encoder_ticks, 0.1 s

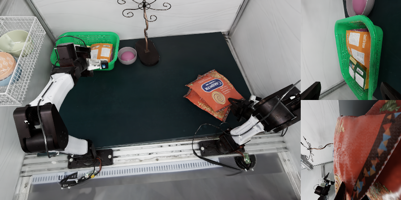R joints -70 89 30 -58 -71 -23, 196 -376 92, 83 47 -29, -30 -5 -95, 16. L joints 2 83 58 -10 9 98, 433 291 197, 82 -14 -56, -55 12 -83, 91. Camera -158 37 830, 47 -3 -88, -8 -100 -1
1251,3066,2392,1387,1236,1789,16,2066,2997,2709,1939,2146,3168,91

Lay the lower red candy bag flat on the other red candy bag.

1260,3076,2373,1433,1242,1783,0,2066,2997,2709,1939,2146,3168,92
